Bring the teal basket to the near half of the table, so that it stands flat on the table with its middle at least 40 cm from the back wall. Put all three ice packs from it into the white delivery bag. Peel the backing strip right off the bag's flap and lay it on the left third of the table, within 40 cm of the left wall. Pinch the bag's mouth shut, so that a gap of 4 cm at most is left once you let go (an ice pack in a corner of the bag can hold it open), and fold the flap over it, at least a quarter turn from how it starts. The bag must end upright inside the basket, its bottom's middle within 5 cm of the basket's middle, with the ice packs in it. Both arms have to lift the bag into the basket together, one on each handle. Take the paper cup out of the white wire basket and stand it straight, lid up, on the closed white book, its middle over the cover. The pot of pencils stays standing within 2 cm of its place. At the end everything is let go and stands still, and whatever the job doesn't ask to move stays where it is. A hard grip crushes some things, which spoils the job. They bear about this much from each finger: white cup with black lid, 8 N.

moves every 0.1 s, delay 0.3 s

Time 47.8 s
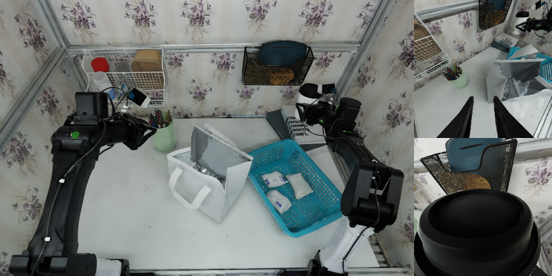C549 R592656431470520593595512528065 L459626372551557564576505435030

R533516525509510497500
R531512521509508497500
R528510516508507497500
R526512513507506498500
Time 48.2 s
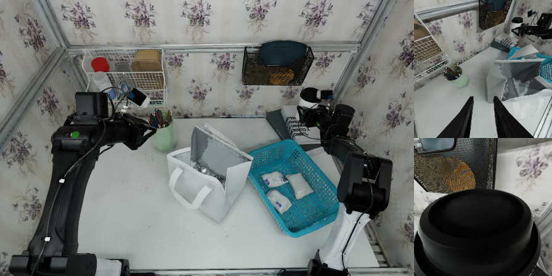C549 R600668440477517596597509521065 L459626372551557564576505435030

R521511509505505499500
R519512507503504500500
R517510506503503500500
R517509505503503500500
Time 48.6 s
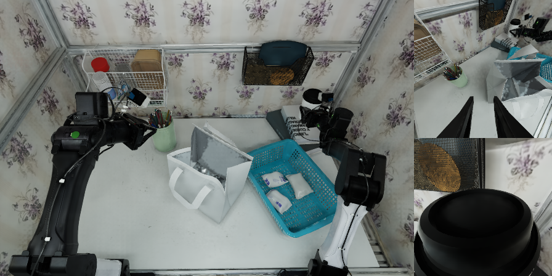C549 R605673446482512598598505518065 L459626372551557564576505435030

R516511504502503500500
R515512503
R514511503
R513511503
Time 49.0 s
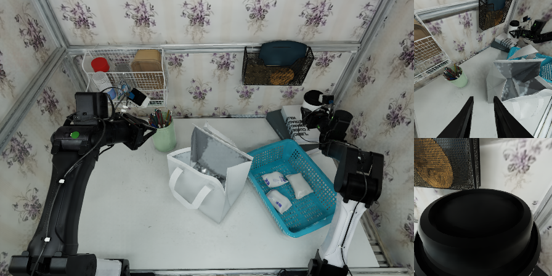C549 R608676447483510598599504517065 L459626372551557564576505435030

R513511503
R512510502
R511508501
R510505500
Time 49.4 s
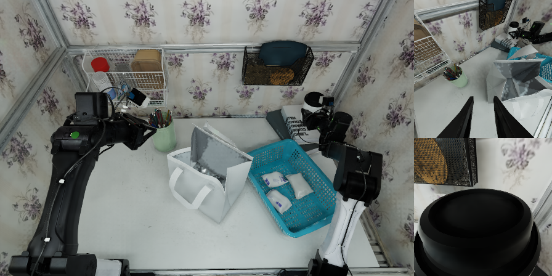C549 R609678448484510598599504516065 L459626372551557564576505435030

R509503500
R509504500
R508504500
R505504500
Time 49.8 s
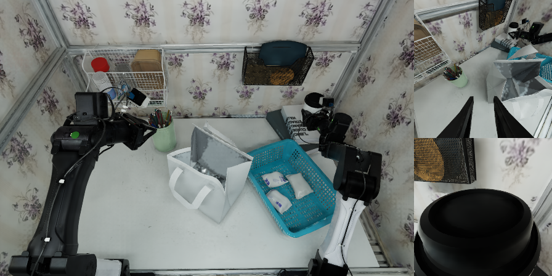C549 R610679449484510598599504515065 L459626372551557564576505435030

R501502500
R499500501
hold
hold
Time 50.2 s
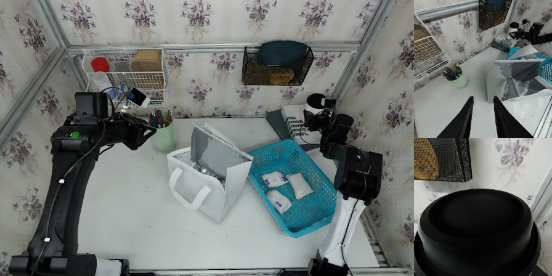C549 R612681449486509599599504514065 L459626372551557564576505435030

hold
hold
hold
R500506500
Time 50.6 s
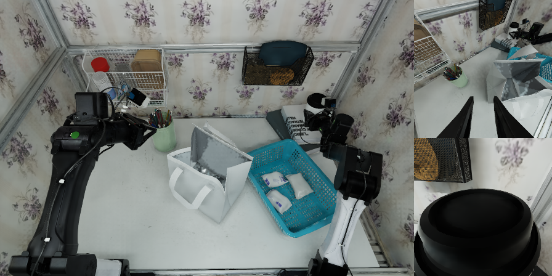C549 R612680449486509599599504514065 L459626372551557564576505435030

R500512500
R500515500
R499516499
R499514498
R499512498
R499513497
R499516497
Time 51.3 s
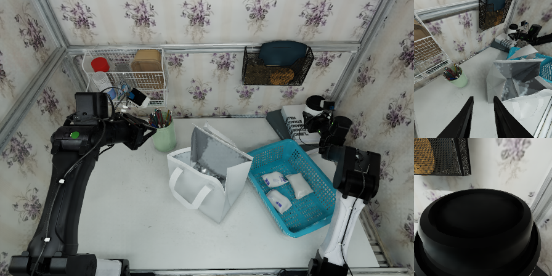C549 R613684449486509599599504514065 L459626372551557564576505435030

R499516496
R499515496498500501524
R498512496498500501524
R498511496498500501513
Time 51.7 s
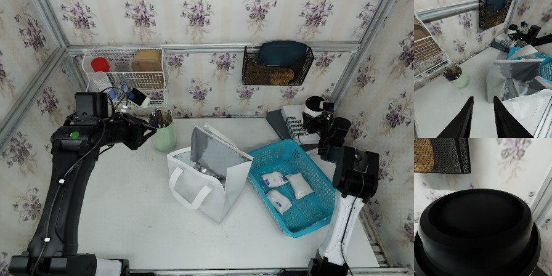C549 R613685450486507599599503514065 L459626372551557564576505435030

R498512496497500501500
R499513496497500501500
R499511497497500501500
R499507498
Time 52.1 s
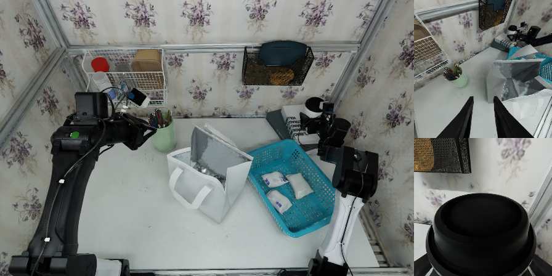C549 R613685450486506599599503514088 L459626372551557564576505435030

R499504499
R500502499
hold
hold
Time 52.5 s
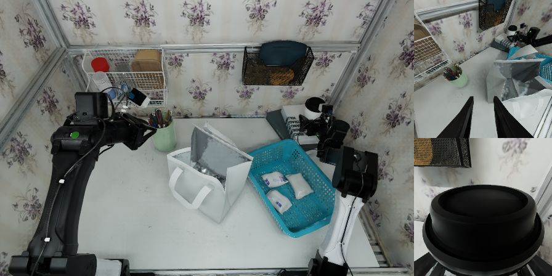C549 R612688449486508599599504514088 L459626372551557564576505435030

hold
R502499486
R505498471
R507490460
R511472456
R510472469503500500500
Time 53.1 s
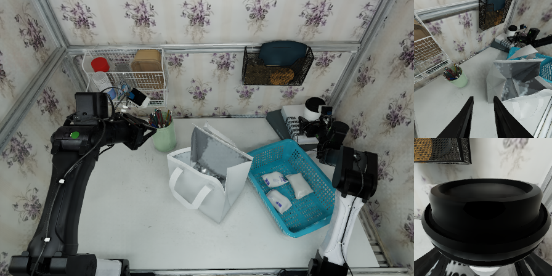C549 R612691447485510598599504515088 L459626372551557564576505435030

R507458468505499498500
R505444464507499497500
R502436453506498497500
R500432450505497496500
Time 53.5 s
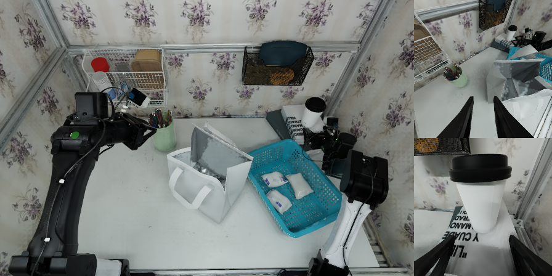C549 R615694434486515598599508513088 L459626372551557564576505435030

R494447452500495495500
R485466454495492495500
R482484464492492496500
R477496464488491496500
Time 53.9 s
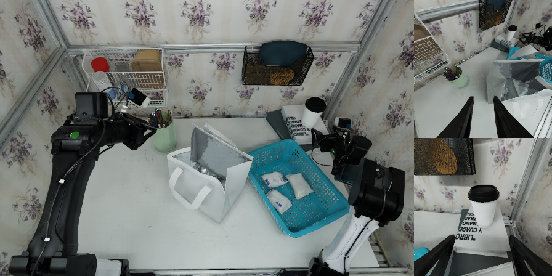C549 R616679420486512598599507513088 L459626372551557564576505435030

R475501463486490496500
R476501463487491495500
R474500461487490494495
R471504460486489494495
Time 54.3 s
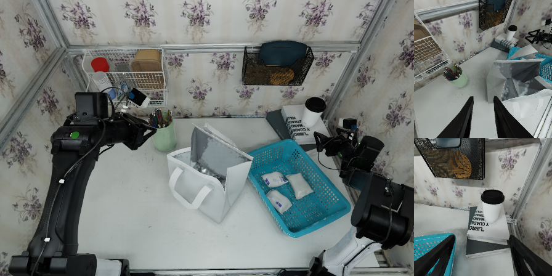C549 R611673408480519596598505520088 L459626372551557564576505435030

R470507460485489495495
R468508459484488495495
R466509457483488495495
R465508458484487495495
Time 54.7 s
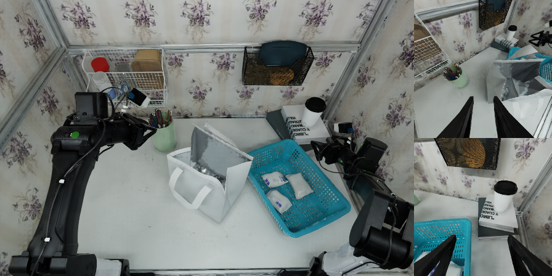C549 R605674397474531591596503527083 L459626372551557564576505435030

R463506457484486495500
R464505457484487495500
R466502459485487495500
R467499459486488494500
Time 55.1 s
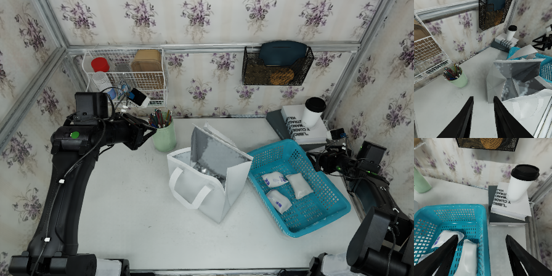C549 R597677386467546582594505535076 L459626372551557564576505435030

R468497458486488493500
R471498459487489493500
R471500458486489494500
R472504457486489494500
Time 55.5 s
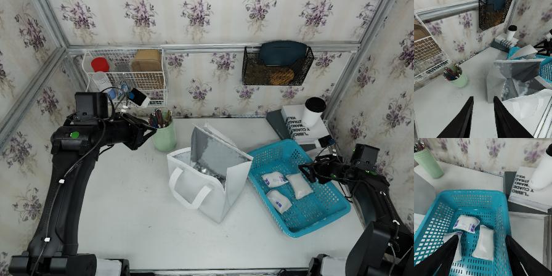C549 R587681374460560569589509544076 L459626372551557564576505435030

R475503462488490494500
R477510464489490495500
R480515466490491495500
R483516470491493496500
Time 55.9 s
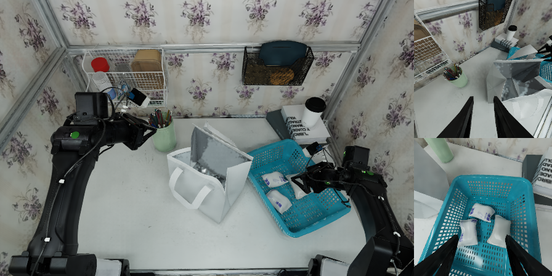C549 R578683363456570556585512552076 L459626372551557564576505435030

R489520476494495497500
R494518485497496497500
R497517490499497498500
R497512496502497498500
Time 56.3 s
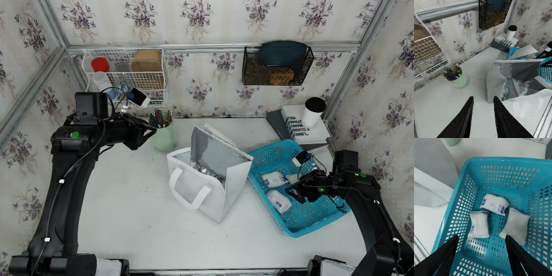C549 R572689355455577545581515556076 L459626372551557564576505435030

R497509498503497498500
R497507499503497498500
R497505499503497498500
R498505499502497499500
